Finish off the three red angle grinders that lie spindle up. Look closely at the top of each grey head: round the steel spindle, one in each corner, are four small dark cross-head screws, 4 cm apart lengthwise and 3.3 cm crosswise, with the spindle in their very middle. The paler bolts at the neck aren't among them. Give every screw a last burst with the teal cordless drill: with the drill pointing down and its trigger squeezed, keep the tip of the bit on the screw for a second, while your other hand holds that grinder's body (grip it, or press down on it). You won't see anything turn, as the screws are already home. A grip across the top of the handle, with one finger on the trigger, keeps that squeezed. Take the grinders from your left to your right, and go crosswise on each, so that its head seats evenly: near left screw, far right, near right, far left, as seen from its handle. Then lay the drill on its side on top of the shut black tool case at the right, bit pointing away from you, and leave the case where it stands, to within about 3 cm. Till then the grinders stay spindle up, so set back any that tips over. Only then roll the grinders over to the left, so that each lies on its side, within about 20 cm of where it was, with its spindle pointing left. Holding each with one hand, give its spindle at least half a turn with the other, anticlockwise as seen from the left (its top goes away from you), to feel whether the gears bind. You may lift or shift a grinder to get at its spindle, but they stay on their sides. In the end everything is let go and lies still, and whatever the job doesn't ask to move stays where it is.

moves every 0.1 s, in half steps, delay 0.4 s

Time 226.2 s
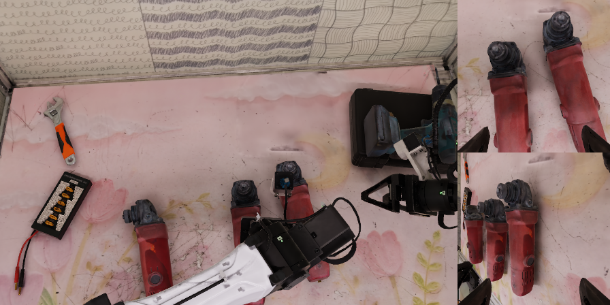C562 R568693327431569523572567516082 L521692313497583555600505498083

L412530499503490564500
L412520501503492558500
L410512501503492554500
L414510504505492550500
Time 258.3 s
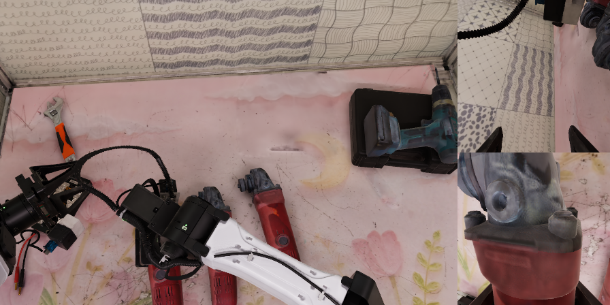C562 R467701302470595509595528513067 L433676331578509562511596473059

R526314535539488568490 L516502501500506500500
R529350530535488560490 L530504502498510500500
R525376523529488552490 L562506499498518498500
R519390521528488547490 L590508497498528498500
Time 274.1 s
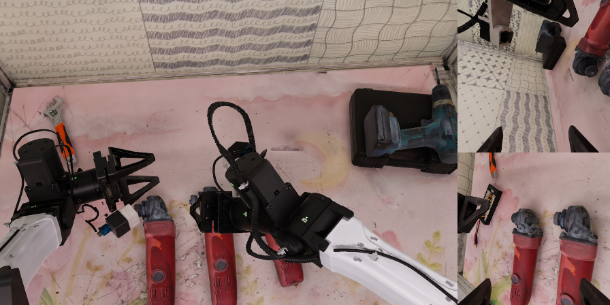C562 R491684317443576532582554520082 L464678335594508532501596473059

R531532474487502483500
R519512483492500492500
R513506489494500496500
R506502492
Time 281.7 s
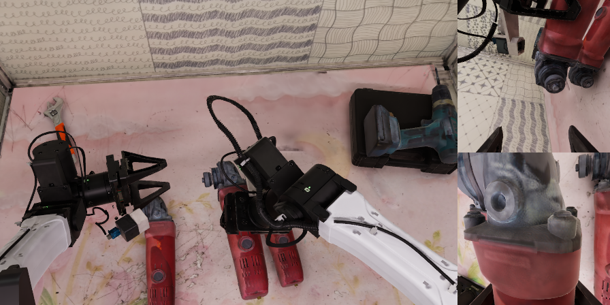C562 R503689313460591511591539512066 L469679333596509528499596471059

R486488505505496510490 L510512497
R490494505504498506490 L510514495494504498500
R492498506 L512514495494504498500
R496502504 L510510499
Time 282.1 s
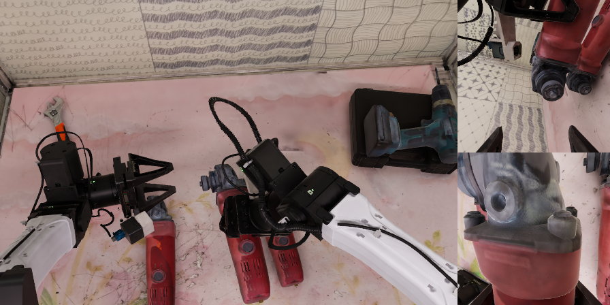C562 R502688311456589509589542515066 L472680331596509525498595470059

L506510500
L502510502
R500504500 L500510502
L500510502
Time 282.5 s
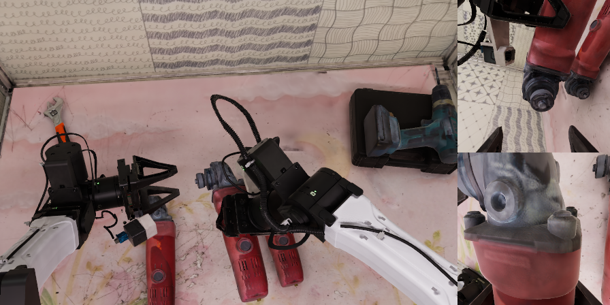C562 R500686312453588511588545517066 L474681330597509523498595470059

L500510502
L500510502
L500508500
hold
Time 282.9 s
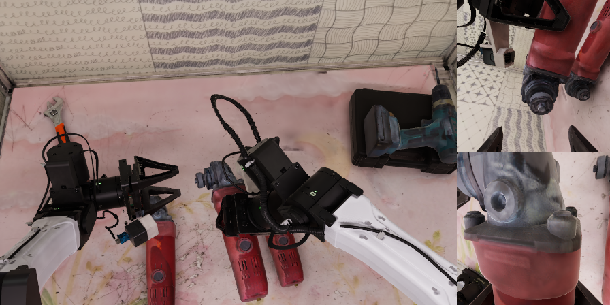C562 R500686312453587511587545518066 L475681330597509523498595470059

hold
hold
hold
hold
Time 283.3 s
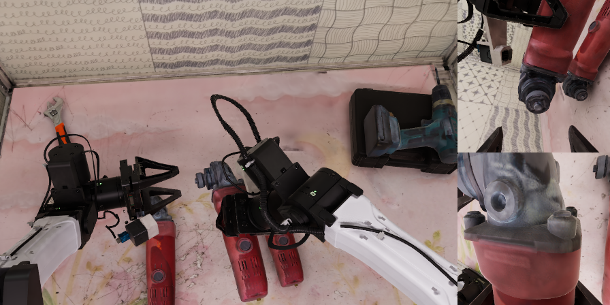C562 R500686312453587511587545518066 L475682330597509523499595468059

L508500500512500503500
L516504501524500505500
L520504503534500508500
L520504507542500510500
L521502513542496510500
L527504515540496510500
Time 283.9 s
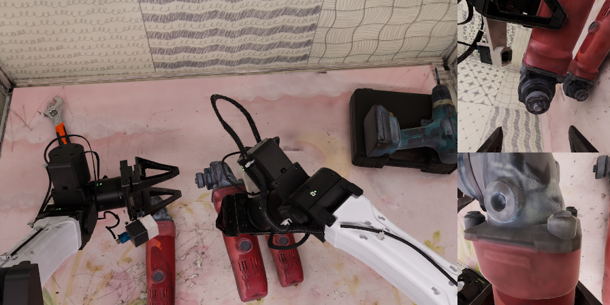C562 R500686312453587511587545518066 L475682330597509522498595469059

L533504518528494507500
L535504522520494507500
L529502524512492505500
L521500523508490502500
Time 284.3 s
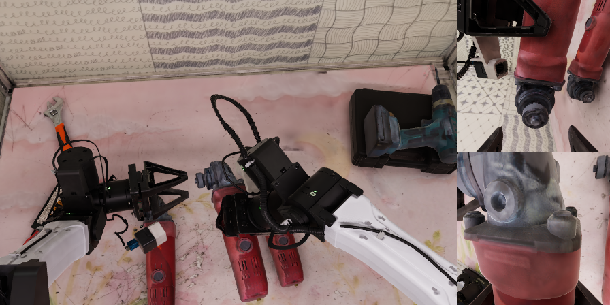C562 R500686312453587511587545517066 L479683329598508520495599484059

L511498523506490502500
L503496518506490502500
L499496516504492502500
L497496514502492502500
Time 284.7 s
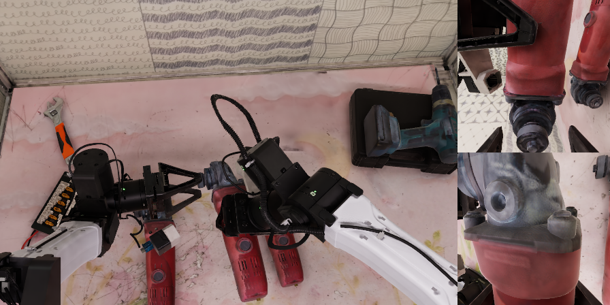C562 R500686312453587511588545517066 L485684330598508520493599492059

L497498512502494502500
L497498512502494502500
L499496510
L500496508
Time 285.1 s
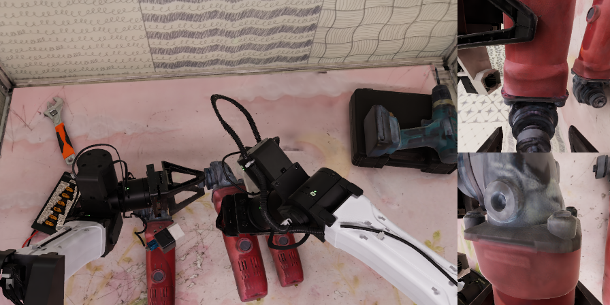C562 R500686312453587511588545517066 L486684331597508521493600493059

L500496506
L500494504
L500494502502500500493
L500494502502500500493
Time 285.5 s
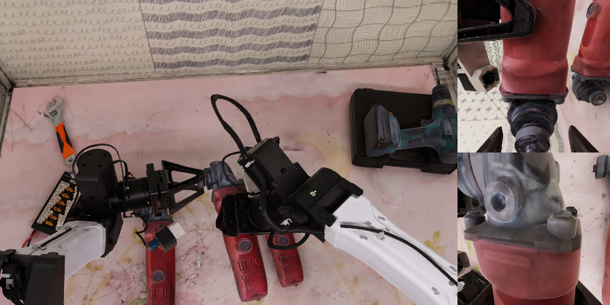C562 R500686312453587511588545517066 L486684331597509523493599493059

L500494502
L500494502
L500496500
hold
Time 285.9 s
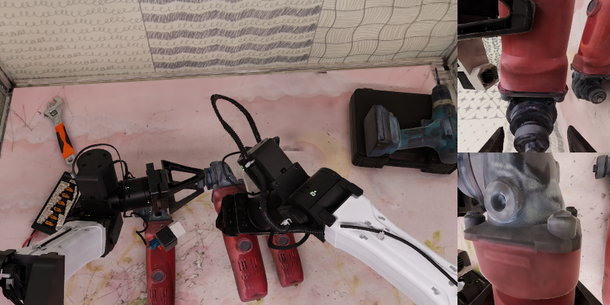C562 R500686312453587511588545517066 L486685332597509524492599493055

L500498498500500500460
L500498498502500500460
L500498498502500500465
L500500498500500500471
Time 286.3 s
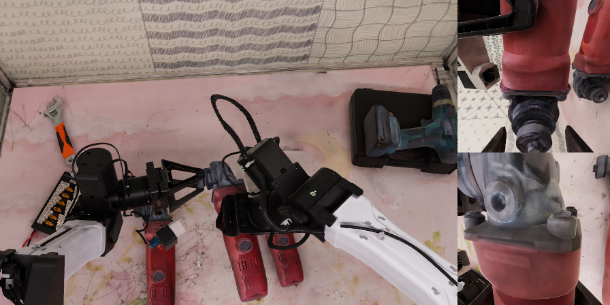C562 R500686312453587511588545517066 L486684332597509524492600494053

L500500498500500500471
L500500498500500500471
L500500498454496490490
L500500498409492477490
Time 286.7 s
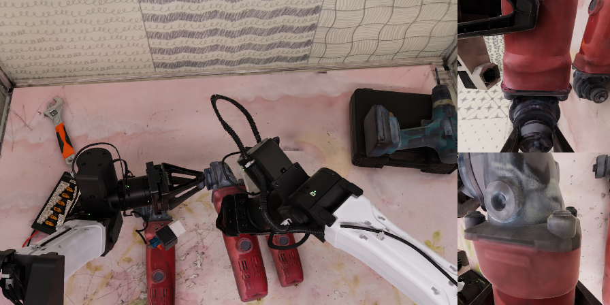C562 R500686312453588511588545517066 L486684332597509524492600494029

L500500498370490467490
L500500498350488462490
L500500498340488460490
L500500498334486459490
L500498498332486459490
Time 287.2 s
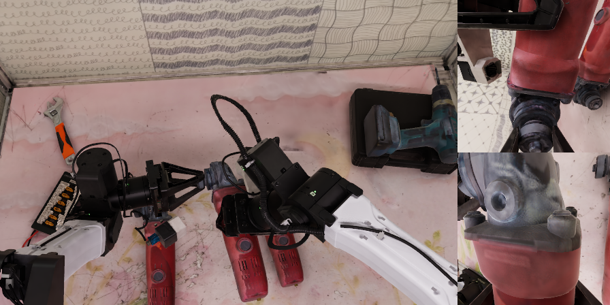C562 R500686312453588511588545517066 L486684332597509524498596473029

L500500498332486459490
L500498500330486457490
L500498500330486457490
L500498500330486457490
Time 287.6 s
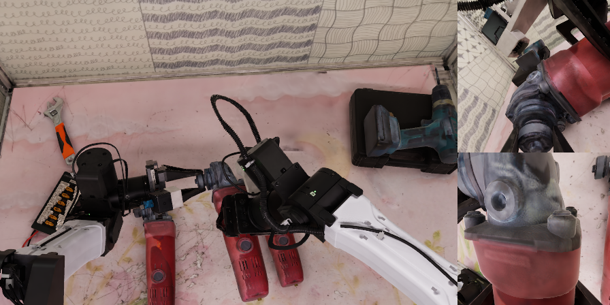C562 R501687312453588511588545518066 L486684332597509524516552416029

L500498500332486459490
L500498500334486459490
L502498502334486459490
L502498502332486459490
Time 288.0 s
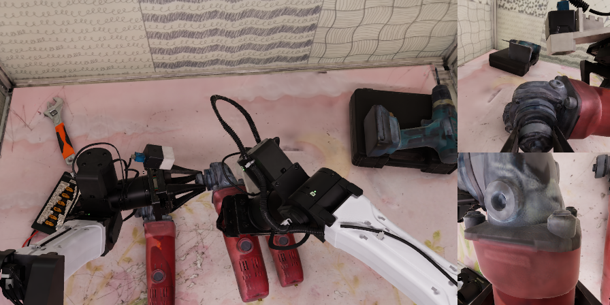C562 R501687312453588510588545518066 L486684332597509523525472407029

L502498502332484459490
R502500504 L502498502334484459490
R502500504 L502498502334484459490
R502500504 L502498502379488472490
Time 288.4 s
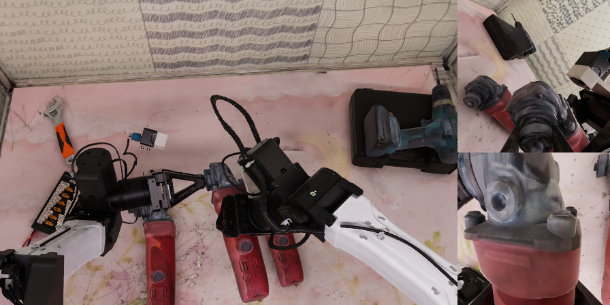C562 R500686312453588510587545518066 L485684332597508523517411459029

L502498502427492482490
R502500504 L502498502462496490490
L502498502480498495490
L502498502492498498514
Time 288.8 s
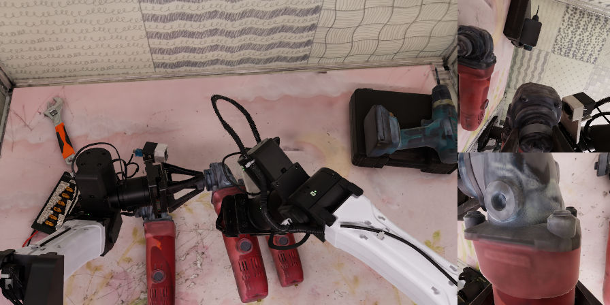C562 R500686312452587510587546517066 L485684332597508523500406535029

L502498502496498500513
L502498502500498500512
hold
R498500492
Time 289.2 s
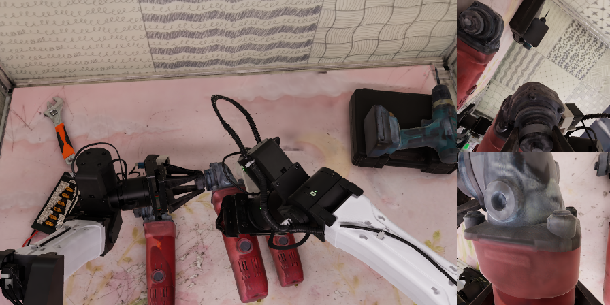C562 R500686312452587510587546517066 L485684332597508524494418556029

R498500492
R500502492 L490496497504500500512
R500502492 L480496495504500500512
R498500492 L462494490504502500513
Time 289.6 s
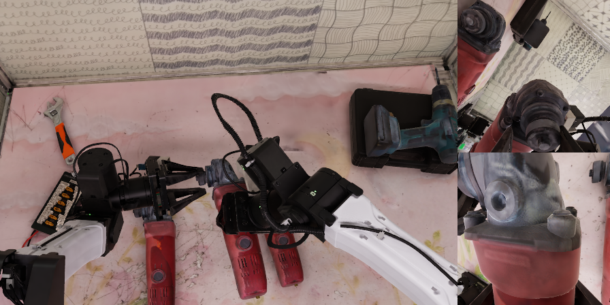C562 R501686313453587513588545516066 L486685332597509524493419558041

R498500492 L447494483504502500507
R500502492 L443494477
R502502494 L447496473
R502502496 L469502474498508498500
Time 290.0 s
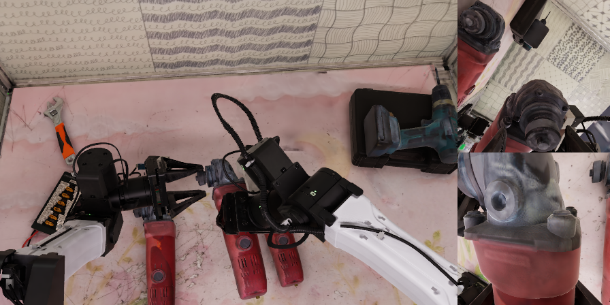C562 R501686313453587513588545517066 L485684332597509525493419558054

R502502496 L487504477496508498500
L499504482498508498500
L499500486498506498500
L499498488500506498500
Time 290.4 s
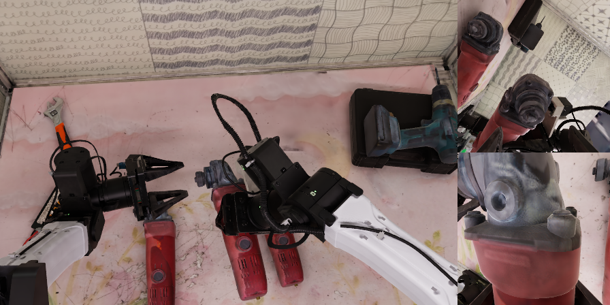C562 R500686312452587511587545517066 L476683332596509527492417555059

L499498488
L501498490
L498496494
hold
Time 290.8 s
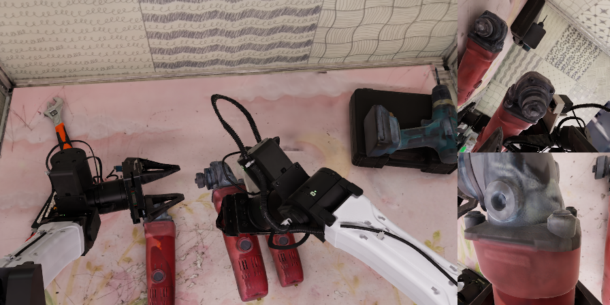C562 R501686312453587511588545517066 L475683330596509526493418557059

hold
hold
hold
hold
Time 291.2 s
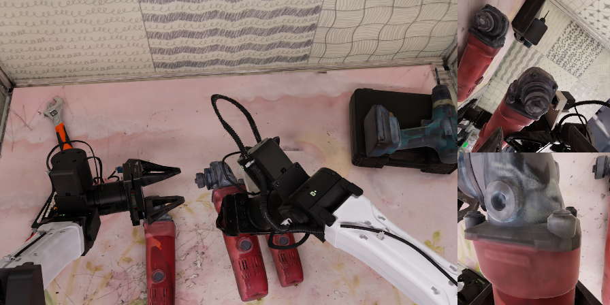C562 R501686312453588511588545517066 L476683329597508523493418557059

L492502508506496502500
L481502513512494503500
R480522501502514494490 L471502521528492507500
R462544504503526490490 L467500526543490512500
R460574508505534486490 L464502532565492521500
R461598510507536486490 L462502538583492528500
R477610517507532488490 L464502544600492537500
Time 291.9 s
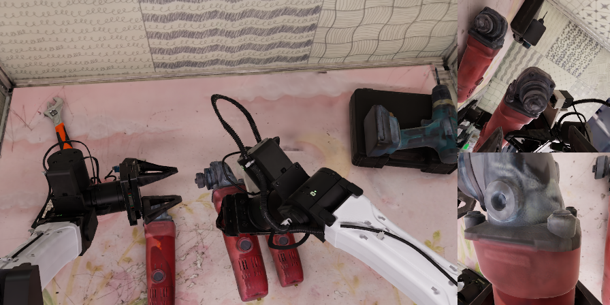C562 R500686312453588511588545517066 L474683330596508525493416554059

R493612524509528490490 L463506548610492542500
R500600530512522495490 L471510549616494548500
R500586534514518497490 L477514549620496550500
R500568534516514499490 L485514549621498552500
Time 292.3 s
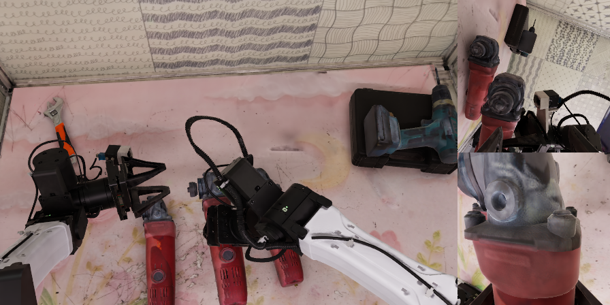C562 R494697309459590513591541508066 L468682333595508531499404527059

R498556532516512499490 L488514547621500554500
R509554522512510495490 L487512549623500556500
R521560513507510488490 L488510547623498556500
R536566504501510482490 L488512547623498556500
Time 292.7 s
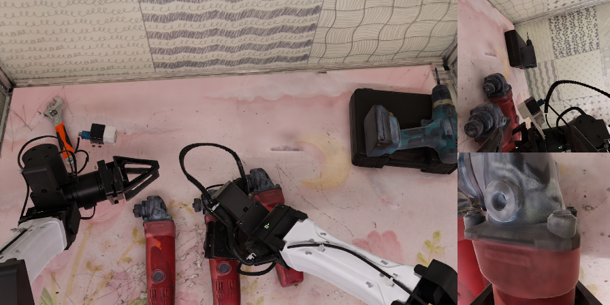C562 R494714308463592514593537502066 L464681337593508536518405474059

R549578490495510474490 L488514547621498558500
R555582483491508472490 L487512549621498558500
R559588479490508469490 L487510549621498560500
R559588479490508469516 L488510547619498560500
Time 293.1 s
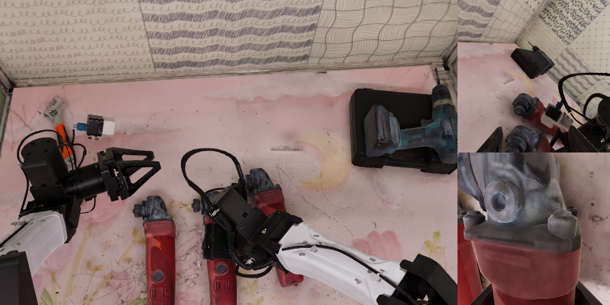C562 R493718310461591516592539502066 L463681341592508539536442427059

R559586477490508469516 L488514545617498562500
R559586477490508469515 L488514545617498562500
R570590470486508463500 L488514545617498562500
R582548464486508465500 L514516541617504562500
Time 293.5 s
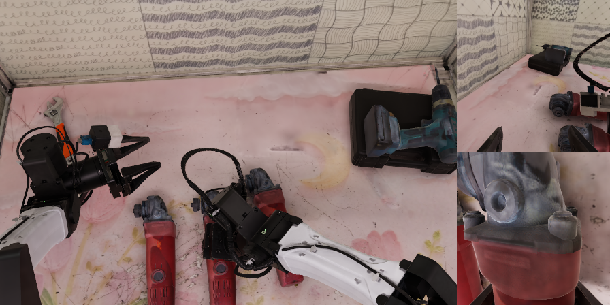C562 R493718310461591517592539502067 L462680346590508543543502410059

R594504457488508465500 L540516534615510560500
R615472474490498469500 L575514522611518556500
R635454493491490474500 L604516511605524552500
R662488512487482471500 L616518500592526541500
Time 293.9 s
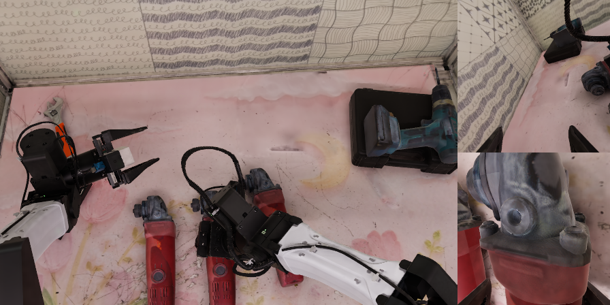C562 R491718311459589518591542503082 L461680350589508546532561428059

R679540517482480463500 L614520494578524532500
R684582506476474457500 L592522495557518523500
R677596491474470459500 L572520498541514516500
R652602468472472461500 L540520508524504509500
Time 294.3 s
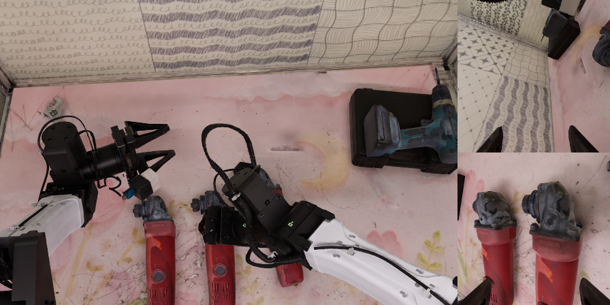C562 R495697316449582526586550510082 L472679351592507539505595470059

R631602449468476464500 L519522513510500505500
R594608429464484464500 L507526516
R570616418458490466500 L507526516
R557622411452496465500 L505526516
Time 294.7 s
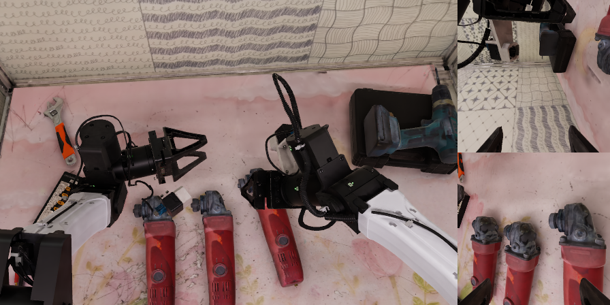C562 R516690331447579530585548523082 L487678347596507528493600500059

R556624415452500465500 L505524516496496502500
R556622415450504463500 L505520512
R558622417450504463500 L506510508
R556614423454506466500 L504502504
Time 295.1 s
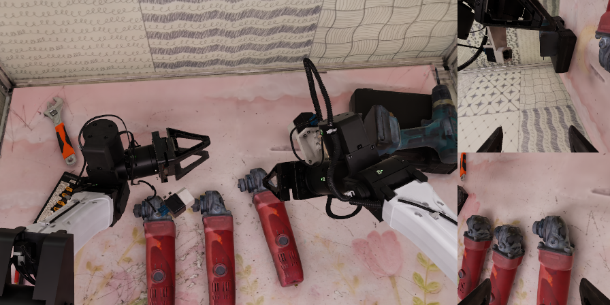C562 R523688334445577531583546533082 L488678347596507528492600505059

R547596434459504472500
R537574446467504476500
R526546459475502485500
R518520469482502491500
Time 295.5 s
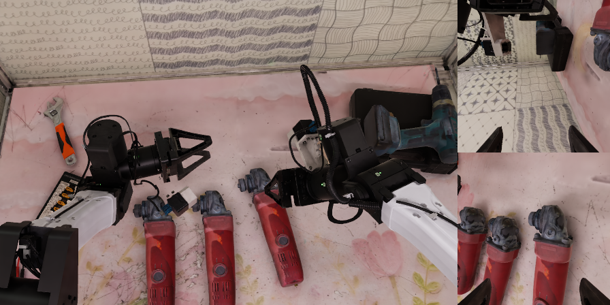C562 R525692331448581527584544532082 L489681348595508529491600503059

R511508477488500495500
R507506482490500497500
R503502490
R500500496
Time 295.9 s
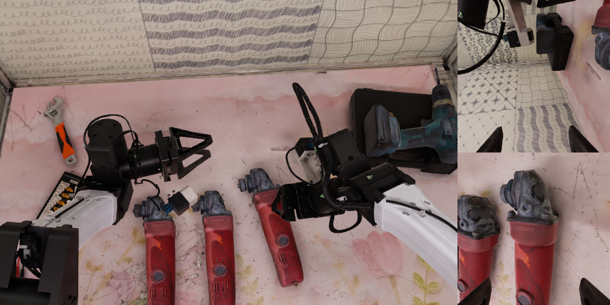C562 R529702326456588518589539526082 L489681349595508529491600504059

hold
R496498502
R496496504
R496496504
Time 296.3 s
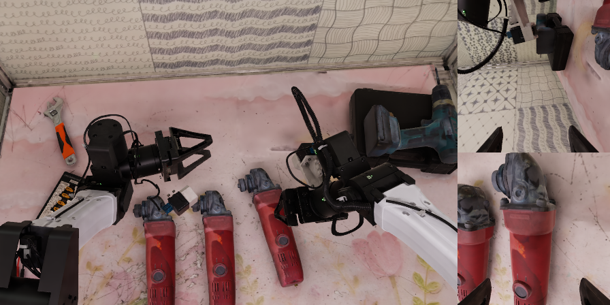C562 R530703323458590513589538524082 L489681349595508529491600503059

R496496504
R496496504
R496496504
R498496504
R498496504
R486518501502506500500
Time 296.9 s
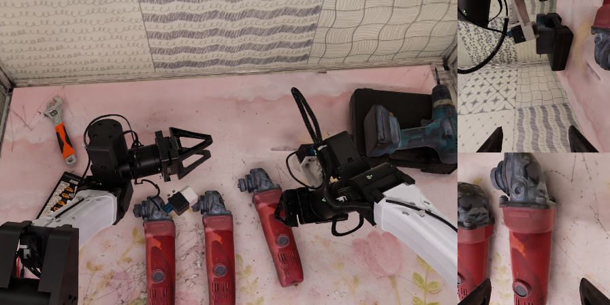C562 R530703323458590513589538524082 L489681349595508529491600503059

R474540499502510500500
R468564500502510500500
R468582496500508498500
R474576503502506496500
R478562509504506498500
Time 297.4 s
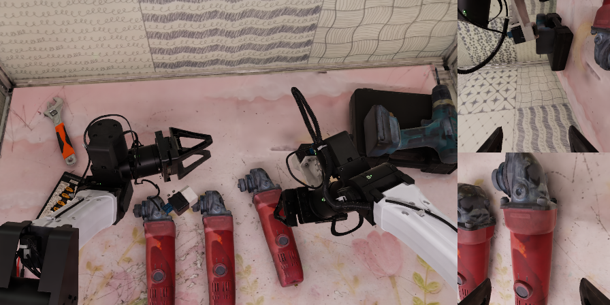C562 R529703323457589514589539523082 L489681349595508529491600503059

R481544511506504498500
R487534509506504498500
R496526504
R500518498
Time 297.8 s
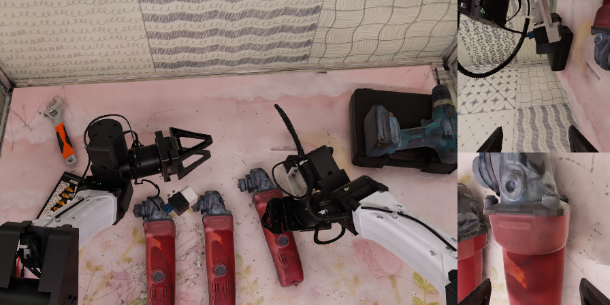C562 R524714322458590513590539520082 L489681349595508529491600503059

R504514496
R504514492
R504514492
R507514490
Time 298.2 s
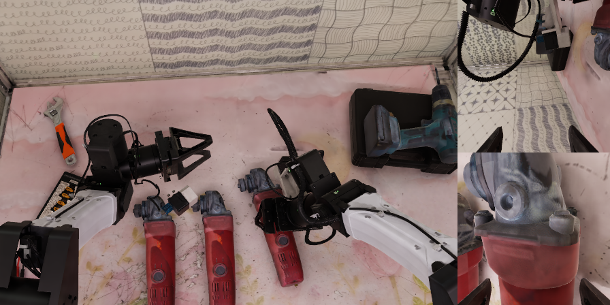C562 R522718324457589515589540520082 L489681349595508529491600503059

R504512492
R504508496
hold
hold
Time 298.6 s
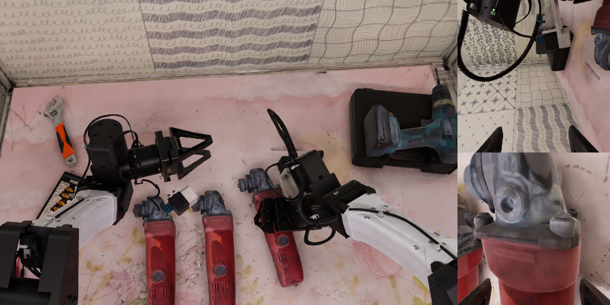C562 R521718324457589516590540520082 L489681349595508529491600503059

R500500500500500500495
R500500498498498500495
hold
hold
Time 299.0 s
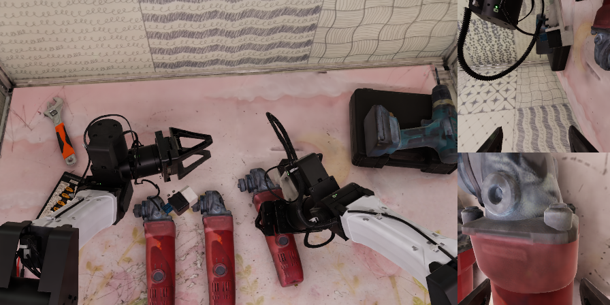C562 R522719323458590516590538520082 L489681349595508529491600503059

hold
hold
R500500500500500500460
R500498502500500500460
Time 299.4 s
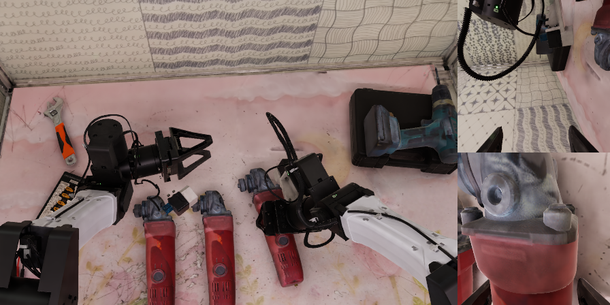C562 R522719323459590516590538520077 L489681349595508529491600503059

R502498502500500498460
R502498502500500500460
R502498502500500500460
R498470508504500502490
R491440512508500504490
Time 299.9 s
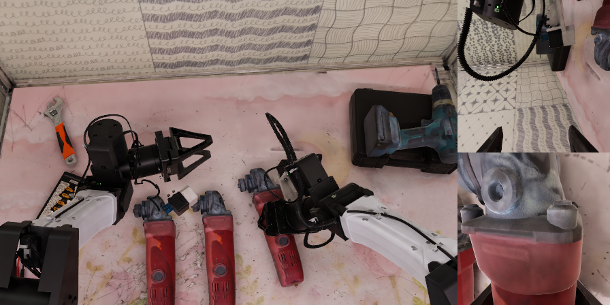C562 R522720323458589515590539520066 L489681349595508529491600503059

R485412517510500509490
R487414519510500509490
R481388527515500515490
R470360537523498523490
R464364540525498525490
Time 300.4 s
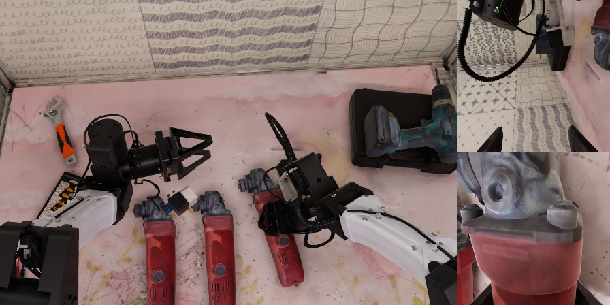C562 R522719323460590514591538520066 L489681349595508529491600503059

R458368544529498528490
R451370552534498532490
R451370558536498534490
R451372558536498534490
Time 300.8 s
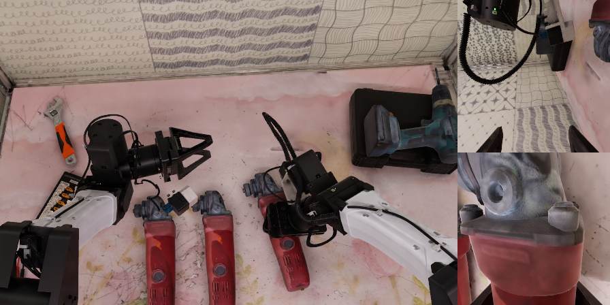C562 R525718320465593508593533517066 L489681349595508529491600503059

R451372558536498534490
R449374557536498534490
R451378556536498534490
R451362552536496534490
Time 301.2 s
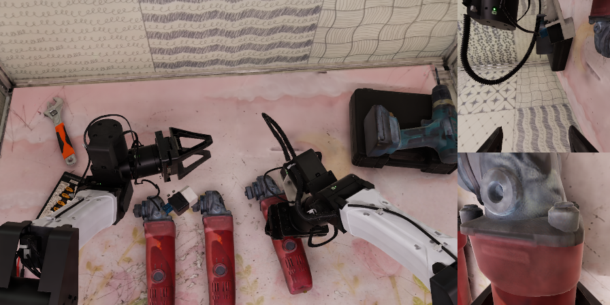C562 R526718319467594506593532516066 L489681349595508529491600503059

R466364536527498527490
R481376523515498521490
R498406506503500512490
R510436493492502506490
